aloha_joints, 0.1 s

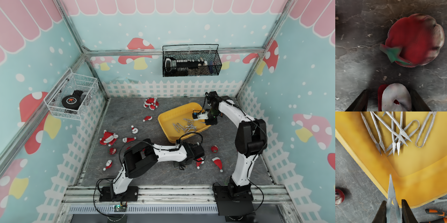R joints 11 112 93 -63 -4 -76, 397 -220 116, 13 8 -99, 99 -7 12, 18. L joints -69 119 79 -48 -16 -78, 180 -32 15, 25 8 -96, 18 -98 -4, 54. Camera -121 42 884, 63 0 -78, -1 -100 0
[-1.208, 2.074, 1.376, -0.841, -0.277, -1.356, 0.57, 0.193, 1.960, 1.624, -1.093, -0.067, -1.329, 0.19]

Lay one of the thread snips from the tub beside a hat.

[-1.208, 2.051, 1.424, -0.877, -0.269, -1.359, 0.58, 0.133, 1.819, 1.449, -1.034, -0.054, -1.206, 0.15]
